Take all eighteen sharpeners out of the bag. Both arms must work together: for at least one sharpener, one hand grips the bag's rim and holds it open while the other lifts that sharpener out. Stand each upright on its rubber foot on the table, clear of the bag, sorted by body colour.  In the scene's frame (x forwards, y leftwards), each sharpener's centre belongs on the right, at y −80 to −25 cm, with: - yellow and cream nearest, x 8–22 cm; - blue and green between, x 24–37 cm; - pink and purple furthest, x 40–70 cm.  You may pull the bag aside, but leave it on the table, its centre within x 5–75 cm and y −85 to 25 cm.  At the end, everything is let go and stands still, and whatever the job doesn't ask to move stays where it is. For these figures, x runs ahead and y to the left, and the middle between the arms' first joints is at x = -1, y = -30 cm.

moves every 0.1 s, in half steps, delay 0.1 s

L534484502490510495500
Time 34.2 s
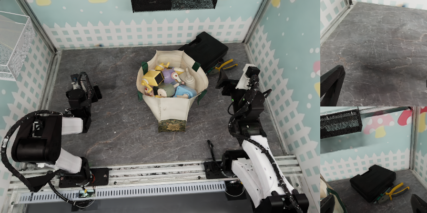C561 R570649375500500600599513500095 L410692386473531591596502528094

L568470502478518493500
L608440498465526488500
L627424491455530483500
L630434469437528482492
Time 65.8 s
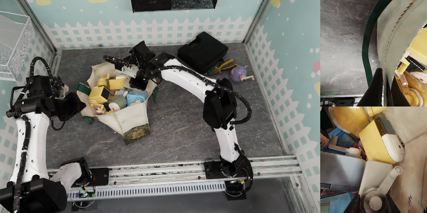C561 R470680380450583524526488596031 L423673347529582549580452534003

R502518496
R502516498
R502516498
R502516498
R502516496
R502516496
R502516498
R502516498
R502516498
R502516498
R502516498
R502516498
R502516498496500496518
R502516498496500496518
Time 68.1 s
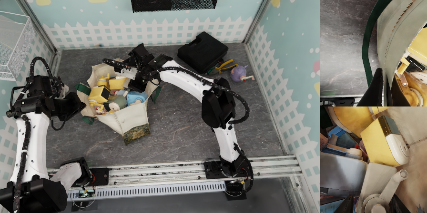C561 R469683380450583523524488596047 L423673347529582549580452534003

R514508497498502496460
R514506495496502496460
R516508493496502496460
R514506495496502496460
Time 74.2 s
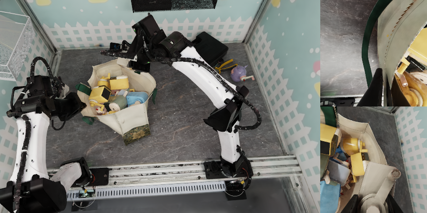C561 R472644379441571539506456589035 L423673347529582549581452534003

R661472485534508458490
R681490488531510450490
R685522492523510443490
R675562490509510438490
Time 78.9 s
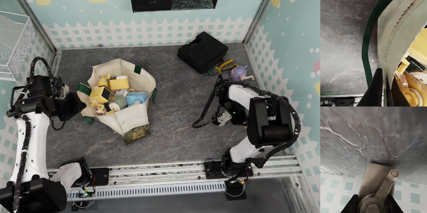C561 R599703345566574487501517599035 L423673347529582549580452534003

R503504484492500500490
R503504484492500500490
R503504484486500501490
R503504484480500503490
R503502484476500505490
R503502484474500505490
R501502482478500505490
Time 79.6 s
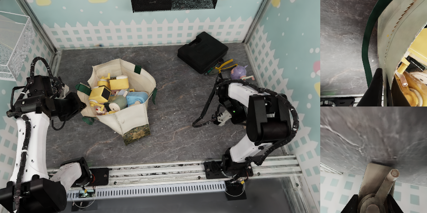C561 R599703345566574484501520598035 L423673347529582549580452534003

R501502480482500503490
R501502478486500503522
R499502478486500503522
R501502478486500503520
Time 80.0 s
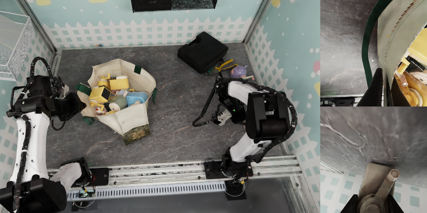C561 R599704345564574482501523597045 L423673347529582549580452534003

R503496482488498499500
R505492484490498497500
R505492488492498498500
R504494492
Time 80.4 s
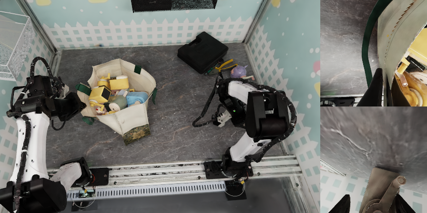C561 R599704344563575478501527596055 L423673347529582549580452534003

R486474503
R467454510
R445416523
R426392528
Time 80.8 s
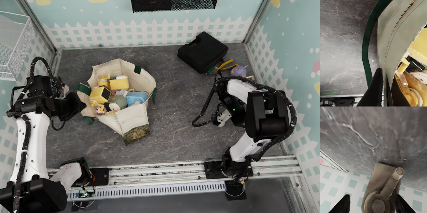C561 R597700344564574477499530595055 L423673347529582549581452534003

R445418513
R470454492496508500500
R493486478492508498500
R497496486496506500500
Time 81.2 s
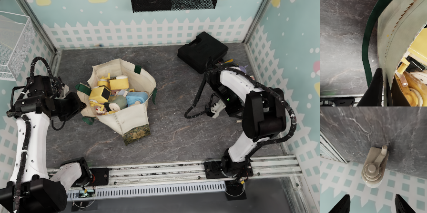C561 R589689349564574480498527596055 L423673347529582549581452534003

R496498496
R496500500
R496500502
R496500504
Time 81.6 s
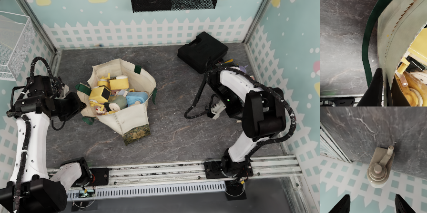C561 R589688347564573477500530595055 L423673347529582549581452534003

R498500504
R498500504
hold
R500498504
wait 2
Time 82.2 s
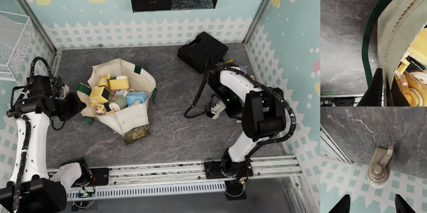C561 R588688347563574477501529596055 L423673347529582549581452534003

hold
hold
hold
R475478511510498507505 L500500502500500500540
R449456521519496513505 L500500502500500500540
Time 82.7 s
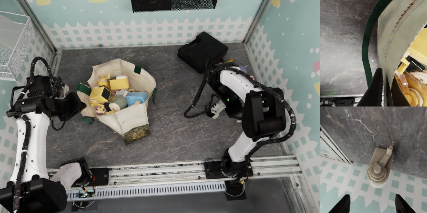C561 R588688347563574477501529596056 L423672348529582550580451534010

R408450531533496526507 L497490486496500500528
R380456529540496536505 L497518450474502495500
R359462520541496546507 L490502429464502494500
R345464515543498554505 L489476417466506496500
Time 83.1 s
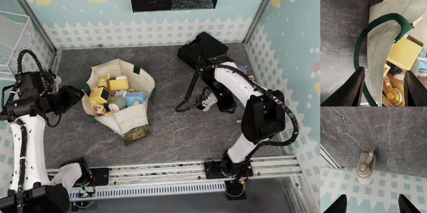C561 R574682353555583493492513599065 L420661351525574562580448529044

R337460513541500562507 L508478420472516496500
R333454513538502568505 L530498424476524495500
R331446513534504572507 L552526429486536495509
R329438510530504576505 L558534433496542500509
